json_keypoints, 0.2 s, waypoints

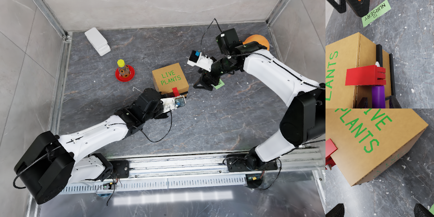R 341 -105 141, 10 56 -82, 92 -36 -13, 82. L 261 22 118, 53 -59 -61, -84 -23 -49, 23. Camera -21 53 804, 34 0 -94, -5 -100 -2
{"right": {"points": [328.7, -171.7, 239.6, 293.7, -86.6, 147.3, 387.5, -123.1, 133.9]}, "left": {"points": [198.4, 93.2, 190.9, 243.5, 17.2, 106.9, 279.5, 27.3, 128.1]}}

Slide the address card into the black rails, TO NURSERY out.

{"right": {"points": [343.3, -190.4, 231.0, 316.4, -114.3, 127.5, 400.8, -177.3, 113.7]}, "left": {"points": [174.7, 111.2, 205.5, 220.8, 36.3, 121.1, 256.1, 46.5, 141.9]}}
